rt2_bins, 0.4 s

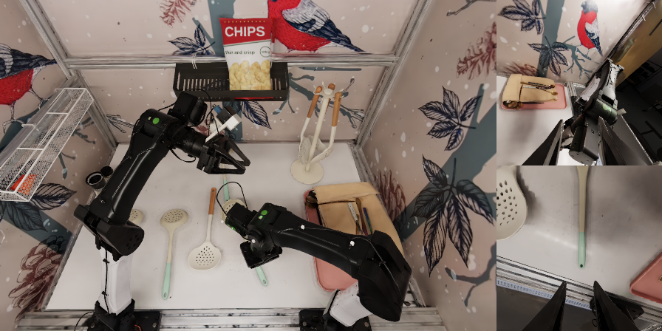R 154 -86 115, 2 4 -100, 39 -92 -3, 38. L 269 -41 410, -39 -90 -20, -84 26 48, 45. Camera -113 -56 874, 64 0 -77, -1 -100 0

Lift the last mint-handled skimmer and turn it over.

0 128 128 128 127 129 127 153 128 128 128 128 128 128 132
